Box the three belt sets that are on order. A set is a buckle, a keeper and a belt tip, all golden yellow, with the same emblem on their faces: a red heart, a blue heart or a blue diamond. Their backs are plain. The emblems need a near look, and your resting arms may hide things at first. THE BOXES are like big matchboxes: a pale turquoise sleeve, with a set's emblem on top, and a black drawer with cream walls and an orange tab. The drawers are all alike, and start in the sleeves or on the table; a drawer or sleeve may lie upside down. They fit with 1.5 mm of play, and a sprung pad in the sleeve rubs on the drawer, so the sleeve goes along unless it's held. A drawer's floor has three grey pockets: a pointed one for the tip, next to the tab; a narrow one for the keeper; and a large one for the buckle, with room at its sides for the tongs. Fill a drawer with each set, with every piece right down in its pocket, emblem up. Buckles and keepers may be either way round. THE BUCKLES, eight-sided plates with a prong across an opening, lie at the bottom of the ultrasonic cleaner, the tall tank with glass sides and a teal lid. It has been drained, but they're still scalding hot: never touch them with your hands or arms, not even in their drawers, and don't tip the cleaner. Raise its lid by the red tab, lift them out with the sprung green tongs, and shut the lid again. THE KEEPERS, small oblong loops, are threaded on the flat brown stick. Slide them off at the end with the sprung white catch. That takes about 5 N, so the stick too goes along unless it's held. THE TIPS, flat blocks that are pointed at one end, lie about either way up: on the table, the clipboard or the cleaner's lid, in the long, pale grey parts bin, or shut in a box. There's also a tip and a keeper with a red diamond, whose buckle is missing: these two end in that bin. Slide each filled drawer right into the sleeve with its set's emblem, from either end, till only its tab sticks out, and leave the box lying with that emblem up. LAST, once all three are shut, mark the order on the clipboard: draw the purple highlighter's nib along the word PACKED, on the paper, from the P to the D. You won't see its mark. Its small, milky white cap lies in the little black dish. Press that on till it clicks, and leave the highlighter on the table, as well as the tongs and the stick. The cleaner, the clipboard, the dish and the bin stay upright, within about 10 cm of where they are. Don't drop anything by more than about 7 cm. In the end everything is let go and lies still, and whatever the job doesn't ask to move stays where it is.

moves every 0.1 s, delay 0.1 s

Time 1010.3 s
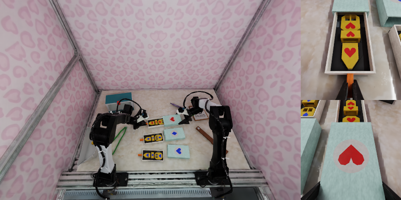C551 R557718377423562487484501599080 L497720367578561512515500401008

R501500502 L540497510
R501500503 L540497510
R501501503 L541497511
R500501503 L538497510502499501492
R500500503 L530497509
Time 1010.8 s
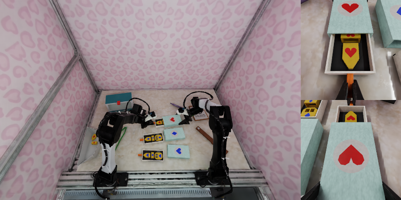C551 R557718376423562486484502599080 L510720369579561511514499401008

R500500503 L526497508
R500500503 L525496508
R500500502 L525496508
L524496507
L521496506
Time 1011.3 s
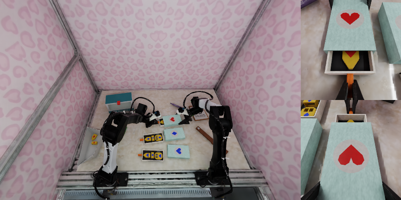C551 R557718377423563487484501599080 L517720371579561511514499401008

L519496506
L519497506
L516497505
L517497505
L518497504
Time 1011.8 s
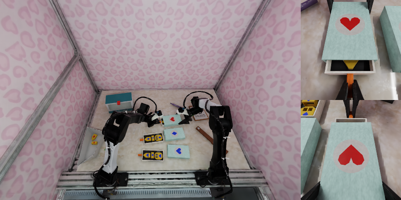C551 R557718377423563487484500599080 L521720372579561511515499401008

L517497504
L515497504
L512497503
L511497503
L511497503
L511497503
